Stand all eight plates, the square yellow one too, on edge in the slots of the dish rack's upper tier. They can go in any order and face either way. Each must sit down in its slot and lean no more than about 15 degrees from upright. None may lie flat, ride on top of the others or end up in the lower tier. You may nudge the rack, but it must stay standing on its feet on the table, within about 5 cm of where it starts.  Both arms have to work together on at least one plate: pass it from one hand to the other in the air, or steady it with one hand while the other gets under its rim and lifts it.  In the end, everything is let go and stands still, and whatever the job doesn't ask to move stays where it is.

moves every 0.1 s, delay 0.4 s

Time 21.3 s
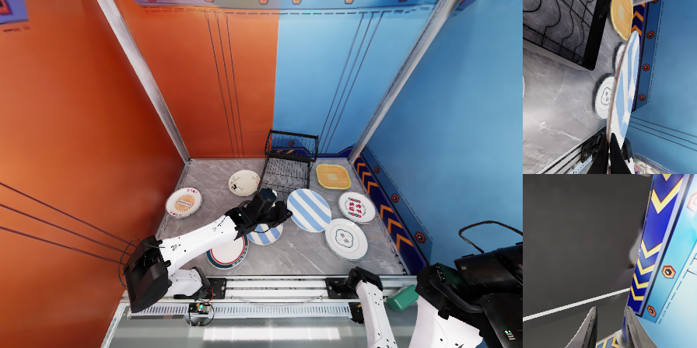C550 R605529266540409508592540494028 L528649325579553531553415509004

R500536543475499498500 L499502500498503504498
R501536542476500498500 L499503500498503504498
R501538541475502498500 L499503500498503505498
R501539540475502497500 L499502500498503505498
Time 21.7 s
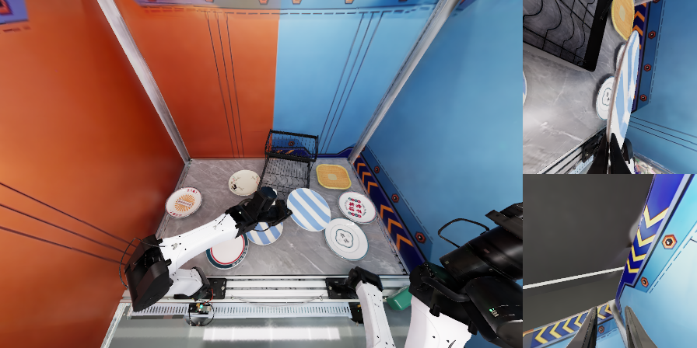C550 R606537279539412528592537487028 L528649326578554531554416509004

R501539537476502497500 L498502500498503505498
R502542535477503497500 L498503499498503504498
R501544535476502497500 L498504499498503504498
R500543533477501497500 L498504499498503505498
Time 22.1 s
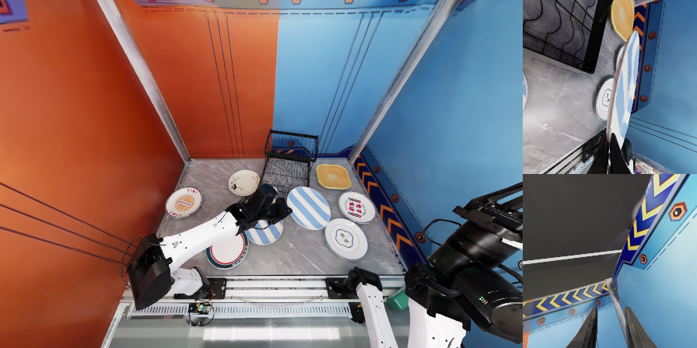C550 R606547290537419545593533482028 L528648328578555531555417509004

R499543532477501496500 L499503499498503505498
R498545531478501496500 L499502500498503504498
R498544530478500496500 L498502499498503504498
R498546528478501495500 L498503499498503504498
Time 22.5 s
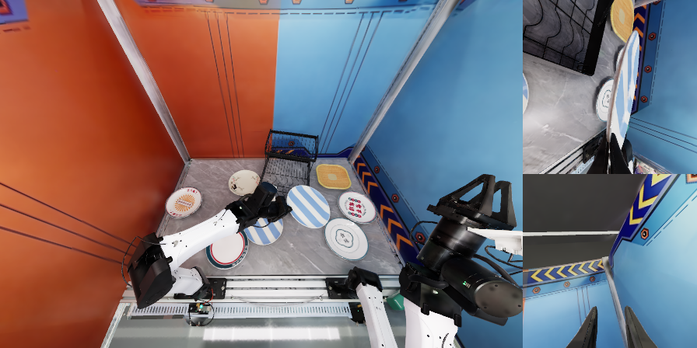C550 R607558300537429560593526474028 L528647329577556531556418508004

R498546525478501494500 L498504499497504505497
R498545523479501495500 L498504499497504505498
R497546523479501494500 L498503499497504505498
R496548522479500494500 L497503498498503504498
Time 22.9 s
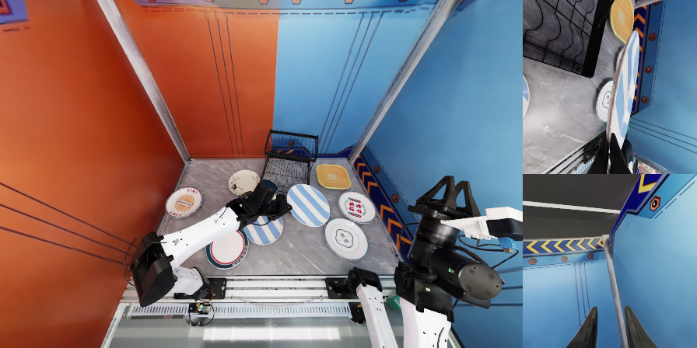C550 R607570309535440572594517469028 L528646330576557531557418508004

R496546520480500494500 L498504497497503504497
R496547518480500494500 L498504498497503504498
R494547516480500493500 L498503499497504505498
R494545514481500493500 L498502499498504504498
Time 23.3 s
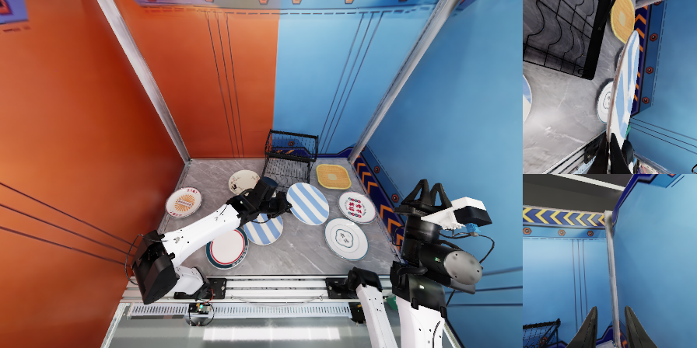C550 R607582316533453582594507466028 L527645332576558530559419507004

R495546513480500493500 L498502498498504504498
R497545511481501493500 L498504497497504504498
R497543509482501493500 L498504497497504505498
R498532506487500495500 L498505496497503504498
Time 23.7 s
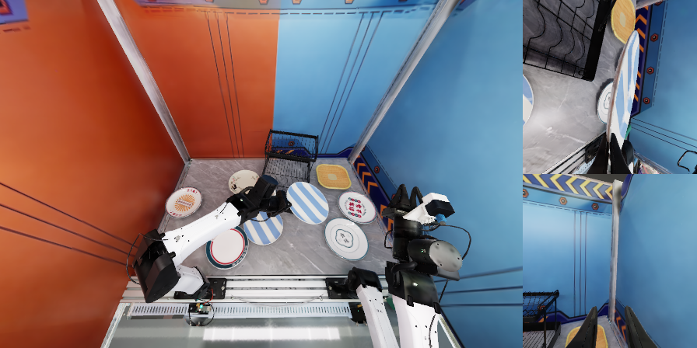C550 R606596322530468590594495466028 L527644333575559530560420507004

R499526503489501495500 L498505496497503504498
R498522502491500495500 L497505496497503504497
R498522502491500495500 L498505496497503504497
R497520501492500496500 L498504496497503503498
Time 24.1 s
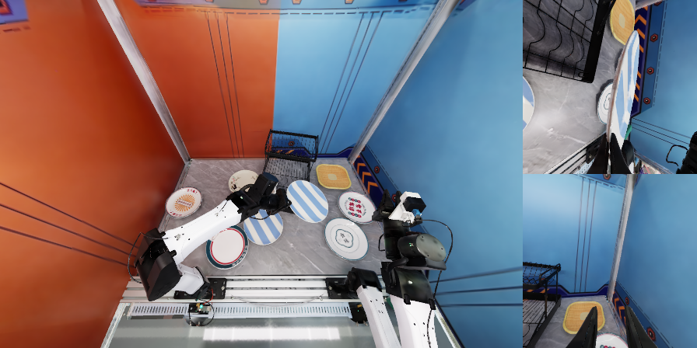C550 R604608326528482594594484469028 L527643334575560530561421506004

R497517501493500497500 L498505496497503503498
R498515500494500497500 L498506496496503503498
R500514500494501497500 L498505496497503503498
R500514500495501497500 L499505495497503503498
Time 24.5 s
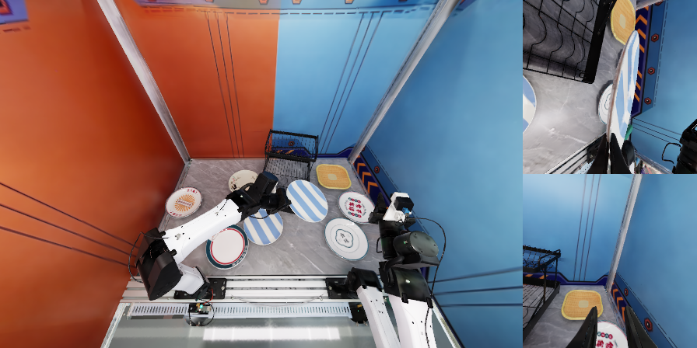C550 R604615327527489596593478471028 L527643334574560530562421506004

R499513500495500498500 L499504495497503503497
R499511500496500498500 L499504495497503503498
R499507499497500499500 L499505495497503503498
R499505499 L499505495497503503498
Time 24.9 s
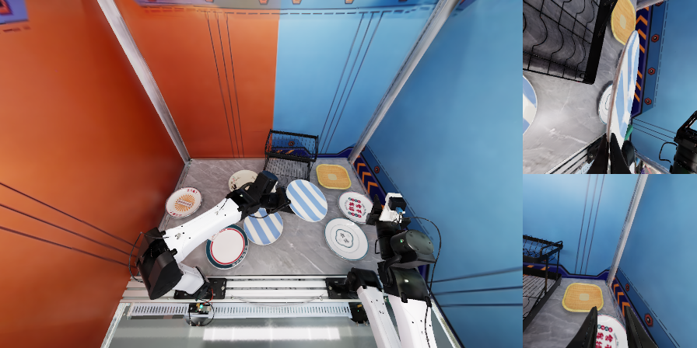C550 R603618328526493596593474473028 L526643335574560530562422506004

R499504499 L499506494496503503498
R499503499 L499506495497503503498
R499503499 L499504496498502502498
R500502498 L499503497
